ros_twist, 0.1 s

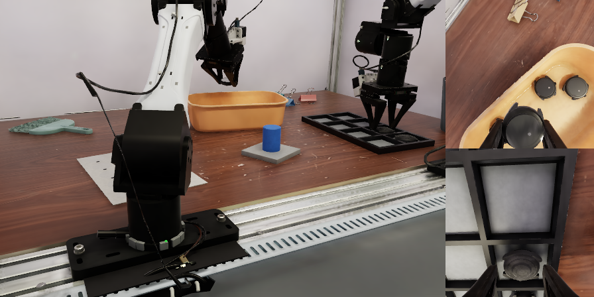R 226 -295 28, 4 0 -100, -11 -99 -1, 47. L 495 -31 107, 35 -41 -84, -83 -56 -7, 38. Camera -429 419 266, 86 -41 -32, -43 -90 0

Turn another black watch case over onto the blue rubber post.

right_twist: {linear: {x: 0.000, y: 0.000, z: 0.000}, angular: {x: 0.00, y: 0.00, z: 0.00}}
right_gripper: {position: 0.045}
left_twist: {linear: {x: -0.002, y: -0.004, z: 0.003}, angular: {x: 0.00, y: 0.00, z: 0.00}}
left_gripper: {position: 0.031}
